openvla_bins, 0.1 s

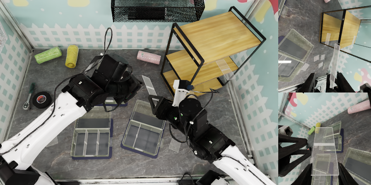R 60 25 667, -56 -48 68, 68 20 70, 43. L -6 -16 670, 56 -1 83, 62 -65 -43, 39. Camera 863, 4 -47 -88

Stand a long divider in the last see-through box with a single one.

128 127 128 129 128 129 0 128 128 128 128 128 128 110
